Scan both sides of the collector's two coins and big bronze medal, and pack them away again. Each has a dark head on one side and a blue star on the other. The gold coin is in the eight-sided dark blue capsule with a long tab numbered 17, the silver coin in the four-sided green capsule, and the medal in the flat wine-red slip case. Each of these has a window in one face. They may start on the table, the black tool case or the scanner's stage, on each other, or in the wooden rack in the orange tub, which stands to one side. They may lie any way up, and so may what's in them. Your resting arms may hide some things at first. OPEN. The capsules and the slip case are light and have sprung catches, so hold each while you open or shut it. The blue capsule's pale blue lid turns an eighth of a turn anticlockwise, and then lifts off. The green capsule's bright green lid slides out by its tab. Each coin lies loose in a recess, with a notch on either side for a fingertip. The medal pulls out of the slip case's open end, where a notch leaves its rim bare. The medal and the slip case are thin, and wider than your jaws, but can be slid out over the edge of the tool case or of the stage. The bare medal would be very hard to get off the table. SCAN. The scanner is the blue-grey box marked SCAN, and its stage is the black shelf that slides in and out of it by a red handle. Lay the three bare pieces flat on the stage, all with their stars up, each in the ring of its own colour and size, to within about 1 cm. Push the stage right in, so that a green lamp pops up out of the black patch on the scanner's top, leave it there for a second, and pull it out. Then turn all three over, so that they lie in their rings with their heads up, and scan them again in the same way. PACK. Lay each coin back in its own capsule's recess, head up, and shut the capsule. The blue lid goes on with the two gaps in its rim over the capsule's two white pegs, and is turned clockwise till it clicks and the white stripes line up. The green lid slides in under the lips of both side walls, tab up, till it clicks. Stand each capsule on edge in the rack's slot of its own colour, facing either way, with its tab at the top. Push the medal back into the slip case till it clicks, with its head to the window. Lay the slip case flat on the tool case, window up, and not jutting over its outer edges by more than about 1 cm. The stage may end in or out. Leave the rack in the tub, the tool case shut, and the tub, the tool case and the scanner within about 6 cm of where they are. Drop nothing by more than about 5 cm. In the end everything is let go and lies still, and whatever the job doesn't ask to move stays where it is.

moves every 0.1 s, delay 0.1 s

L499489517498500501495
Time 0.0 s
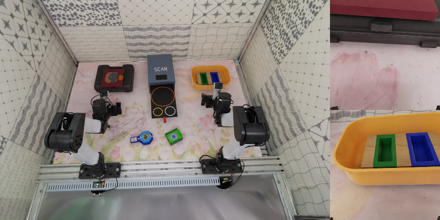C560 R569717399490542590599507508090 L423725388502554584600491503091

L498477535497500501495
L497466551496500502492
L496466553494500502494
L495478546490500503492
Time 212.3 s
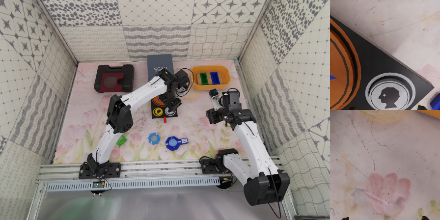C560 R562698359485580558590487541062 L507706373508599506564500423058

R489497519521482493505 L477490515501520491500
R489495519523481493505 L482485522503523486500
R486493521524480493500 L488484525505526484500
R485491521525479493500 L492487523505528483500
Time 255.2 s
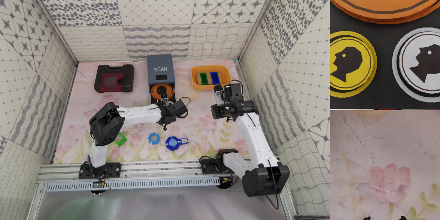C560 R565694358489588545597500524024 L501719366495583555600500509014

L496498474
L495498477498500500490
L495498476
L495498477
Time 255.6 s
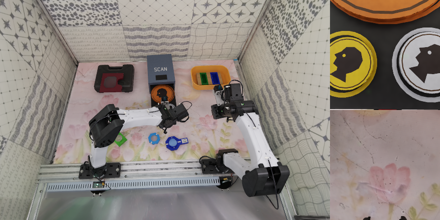C560 R565694358489588545597500524024 L501719363495583555600500509014

L495498480
L495498483
L497499486
L499501488497500500490
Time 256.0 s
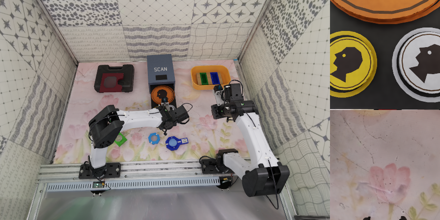C560 R565694358489588545597500524024 L501719361495583555600500509014

L500501491497500499490
L499501492497500499490
L500501492497500499490
L499501492497500499490
L499501492497500499490
L499501492497501499490
L499501492497500499490
L499500493
L500500494
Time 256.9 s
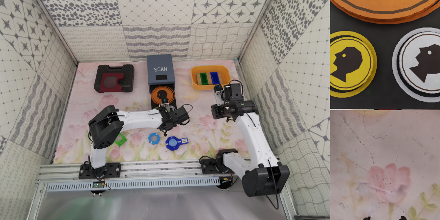C560 R565694358489588545597500524024 L502719360495583555600500509014

L500500495
L500500496
L500500497
L500500498
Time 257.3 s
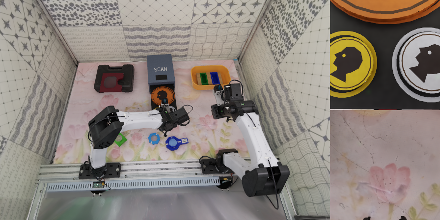C560 R565694358489588545597500524024 L502719359495584555600500509014

L499500498
hold
hold
hold
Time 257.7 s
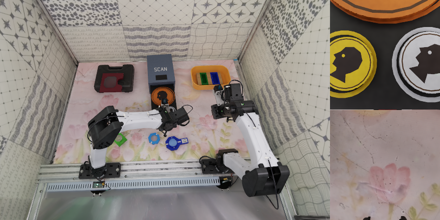C560 R565694358489588545597500524024 L502719359496584554600499509014

hold
L499500500499500500520
L500500500500500500520
L500500501500501501517
L498495508506501503500
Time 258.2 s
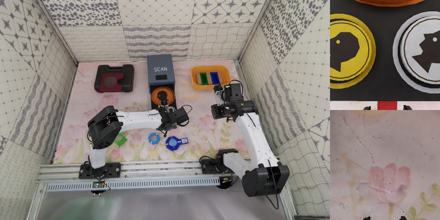C560 R565694358489588545597500524024 L502721356498588547599497510033

L499494510507501503500
L499494511507501503500
L499479508507501502500
L500465504506501502500
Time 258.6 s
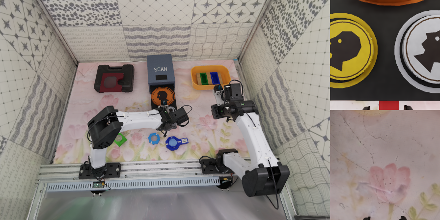C560 R565694358489588545597500524024 L501721357496587549600499510034

L501464502504500501500
L503461507499504500500
L500466511494508501500
L501472515488513502512
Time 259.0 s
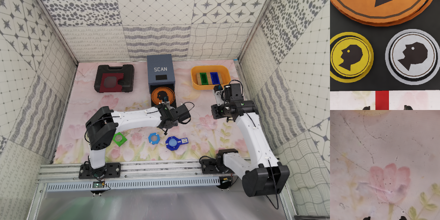C560 R565694358489588545597500524024 L504710358498586550600498506034

L502474517483517502512
L504477516481520502516
L506484512479522503511
L504501503482518505506
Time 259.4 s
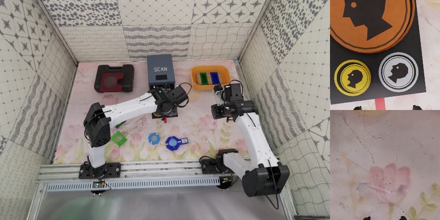C560 R565694358489588545597500524024 L504697366507592539600495493054

L503508500483517507509
L502508499484516506508
L504502503485515504505
L503502504487512503500
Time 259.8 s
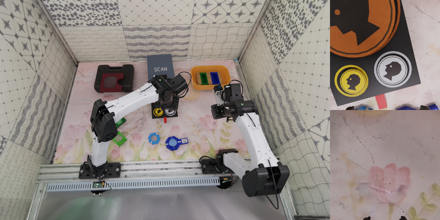C560 R565694358489588545597500524024 L506695369510596525597496478062

L501508502489509503500
L501515499490507503500
L502519499491506503500
L504519503492505502500
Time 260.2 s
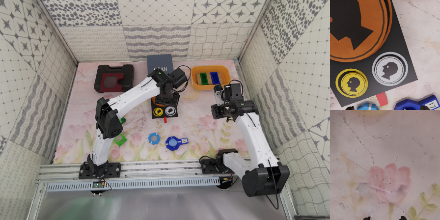C560 R565694358489588545597500524024 L506696369510598518596496472062

L505517506494505501500
L505514506495504500500
L504512504496503500500
L504509503497502500500
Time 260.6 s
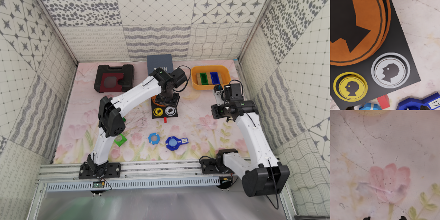C560 R565694358489588545597500524024 L506698370510598515595495469062

L504509503497501500500
L504509503
L504510503
L502509502
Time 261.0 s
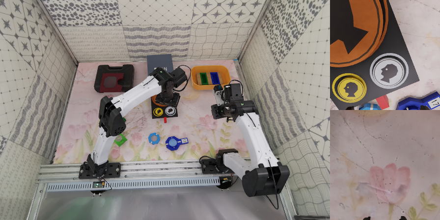C560 R565694358489588545597500524024 L507699370510599513595495468062

L501506501
hold
hold
L501498501
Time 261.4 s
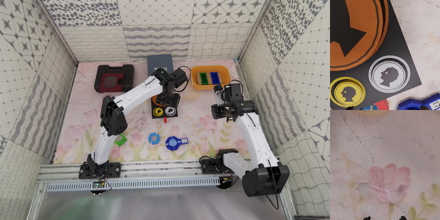C560 R565694358489588545597500524024 L507700370509599511595495468062

hold
hold
hold
hold
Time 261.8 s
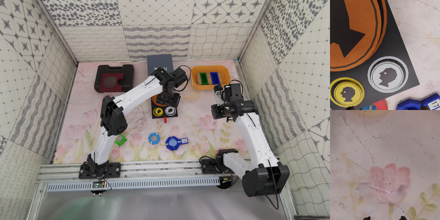C560 R565694358489588545597500524024 L507700370510599512595494468062

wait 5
L504512497498500503500
L509522493496501505500
L509520493496501505500
L506521495496500505500
L506517495497500504500
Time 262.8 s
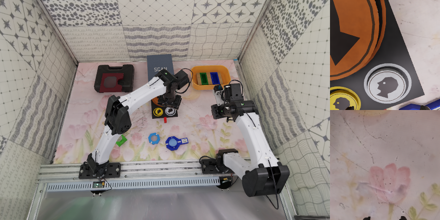C560 R565694358489588545597500524024 L509708370504600507595498468062

L505513496497500503500
L504512496
L502511495499500501500
L502509495
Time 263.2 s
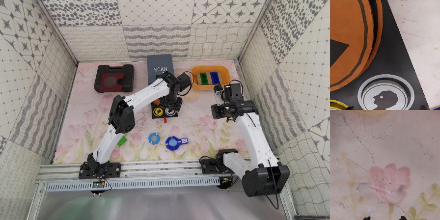C560 R565694358489588545597500524024 L509712371502600505595500468062

L502510495
L503507496
L504503497502500498500
L504499497502500497500
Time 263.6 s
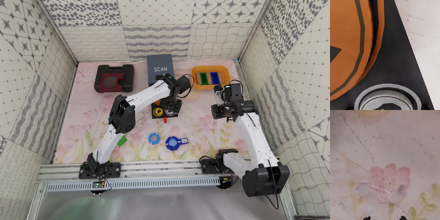C560 R565694358489588545597500524024 L509715370501600504595500468062

L503499496
L502500498501499499500
L501501501
L500502502
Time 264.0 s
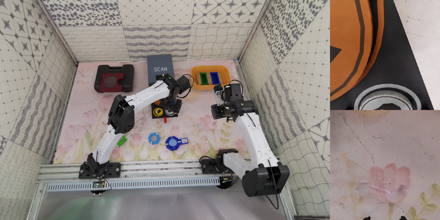C560 R565694358489588545597500524024 L509715370502600505595500468062

L501502502
L502502500
L502502500500500500478
L502502500500500500478
L501501500500500500487
L501502500500500500495
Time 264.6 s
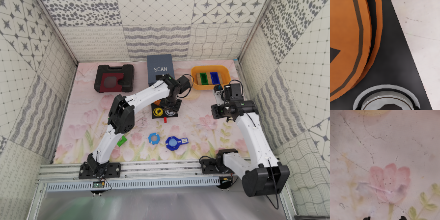C560 R565694358489588545597500524024 L509715370502600505595500468046

L501502500500500500495
L501502499500500500495
L501502500500500500505
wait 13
L494485498
L489468497500499500500
L476454492501499499500
L462441486503499497500
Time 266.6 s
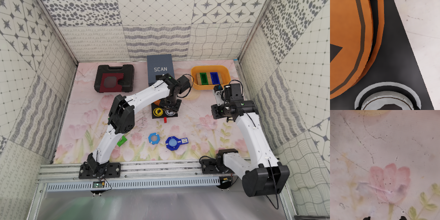C560 R565694358489588545597500524024 L508714370501600504595500468046

L447436482504499496500
L458440486505500494500
L459440489507500493500
L459460492507504493500
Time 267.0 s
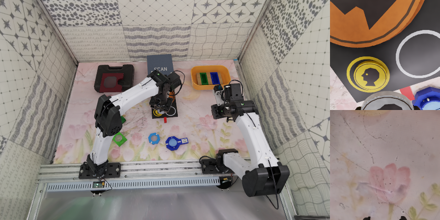C560 R565694358489588545597500524024 L495701365503600506595499469046

L452476492507507495500
L452480497509508493500
L459485504511510491500
L464491507513511490500
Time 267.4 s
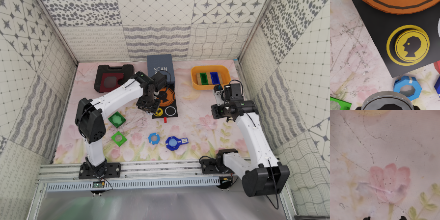C560 R565694358489588545597500524024 L477702361503600507593500464046

L466496509513513490500
L468499510513513490500
L470499512513514490500
L471499513514514490500
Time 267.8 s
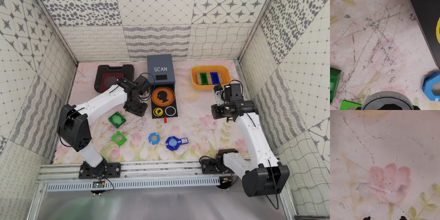C560 R565694358489588545597500524024 L464707361506599510590499457046

L471500513514514490500
L471500512514514490500
L472500513515515490500
L473500513515515491500
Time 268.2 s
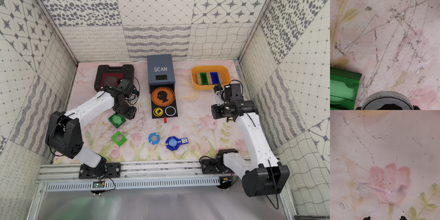C560 R565694358489588545597500524024 L450715362512598515586497449046

L473500514515516491500
L473500514516516492500
L475501514516516492500
L481499513515515493500
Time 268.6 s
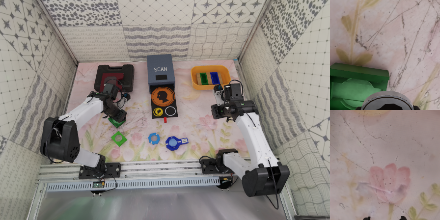C560 R565694358489588545597500524024 L439721362517597518582497442046

L487496514515514493500
L491493514514513493500
L494492512513511494500
L499494510511508495500
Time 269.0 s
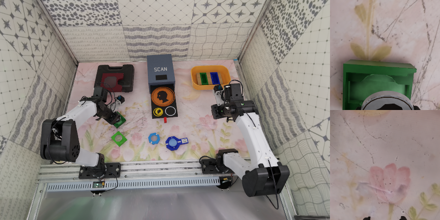C560 R565694358489588545597500524024 L432725364522595522576498435046

L504496508509506496500
L506497507508505496500
L505497507507503496500
L504497507506502496500
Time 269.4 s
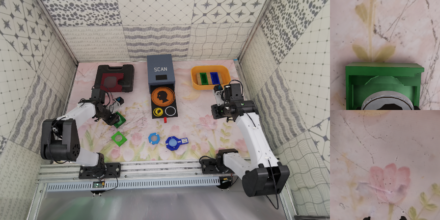C560 R565694358489588545597500524024 L432727364523594524574499432046

L504497508506502496500
L504495508506501497500
L504493507506501497500
L504490506506501497500
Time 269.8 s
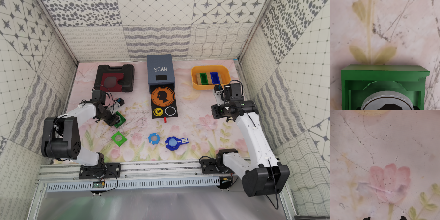C560 R565694358489588545597500524024 L432730364524594524573499432046

L504489506506501497500
L504489505505501497500
L504489505505501497500
L504490505505501497500
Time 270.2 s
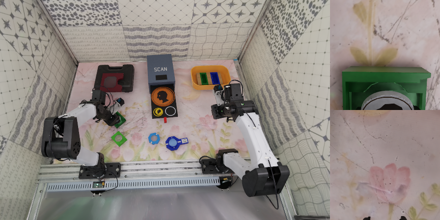C560 R565694358489588545597500524024 L432730365524594525573499432046

L503490504504501498500
L502492503503501498500
L501496502
hold
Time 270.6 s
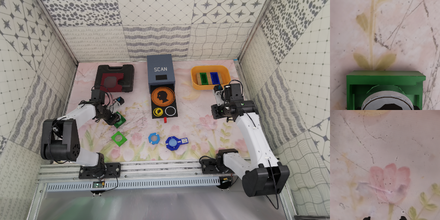C560 R565694358489588545597500524024 L433727366526592528573500431046

hold
hold
L498504500
L498509500
L497513499
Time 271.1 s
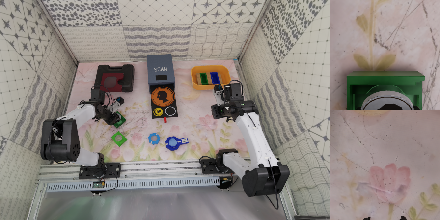C560 R565694358489588545597500524024 L432727366527592529573500431046

L498517497
L499516497
L499512498
L500508499
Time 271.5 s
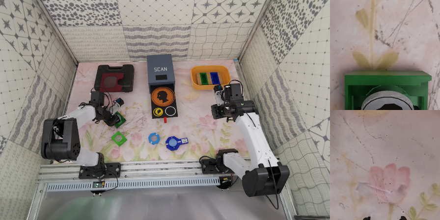C560 R565694358489588545597500524024 L432730366527592529573501431046

L499504497499501500500
L497502494
L496503492
L496503491
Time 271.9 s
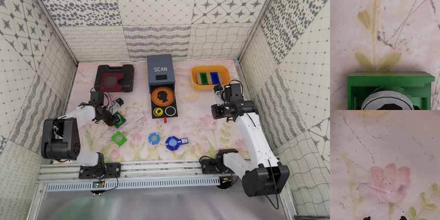C560 R565694358489588545597500524024 L431730366527592530572501431046

L498503491
L499503492
L500505494
L500507495
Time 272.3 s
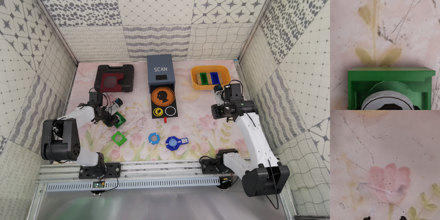C560 R565694358489588545597500524024 L431730365527592530572501431046

L500507495
L500507495
L500506496
L499506496
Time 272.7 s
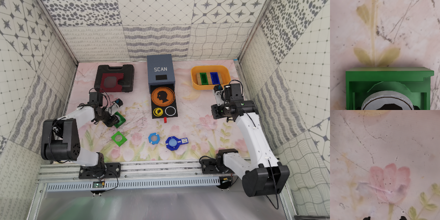C560 R565694358489588545597500524024 L431730365527592529572501430046

L499506496
L499506496
L499506496
L499504498
L499503499
L499503499
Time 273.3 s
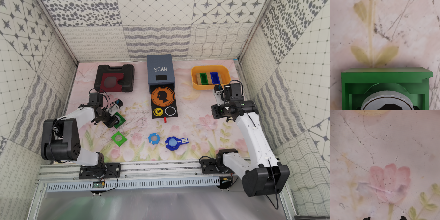C560 R565694358489588545597500524024 L431731364528592529572500431046

L499503499
L500503499
L500503499499500501514
L499503499499500501509
L499502499499500501505
hold
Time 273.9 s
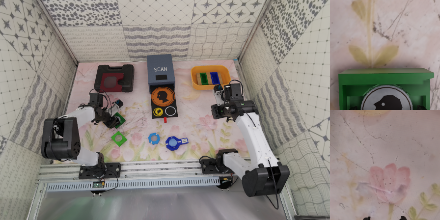C560 R565694358489588545597500524024 L431732364528592528572500431055

hold
hold
hold
hold
hold
